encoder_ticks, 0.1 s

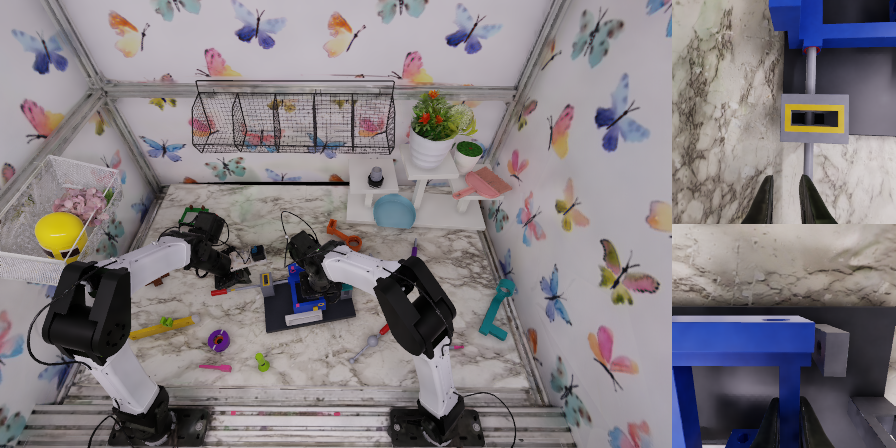R joints 43 115 81 -43 8 30, 323 -38 53, 25 6 -97, 20 -98 -1, 12. L joints -12 102 65 -36 24 62, 345 166 76, 18 -44 -88, -97 -23 -8, 21. Camera -125 -75 881, 63 -1 -77, 0 -100 1
2532,3354,2971,1554,2137,2385,12,1915,3209,2791,1634,2315,2751,21

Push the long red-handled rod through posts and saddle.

2532,3354,2971,1554,2137,2385,0,1914,3212,2784,1635,2316,2753,21
